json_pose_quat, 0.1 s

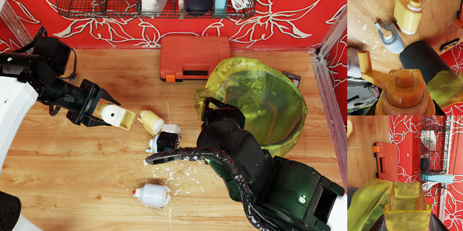R 265 -80 370, 88 21 -43, 44 2 90, 47. L 328 152 247, 4 -65 -76, 82 -42 40, 46. Camera 12 -24 838, 46 3 -89, 2 -100 -2
{"right": {"position": [0.265, -0.080, 0.370], "rotation": [0.309, 0.552, 0.642, 0.433], "gripper": 0.047}, "left": {"position": [0.328, 0.152, 0.247], "rotation": [0.318, 0.829, 0.437, -0.142], "gripper": 0.046}}

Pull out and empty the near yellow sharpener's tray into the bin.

{"right": {"position": [0.252, 0.005, 0.330], "rotation": [0.149, 0.649, 0.550, 0.504], "gripper": 0.003}, "left": {"gripper": 0.000}}
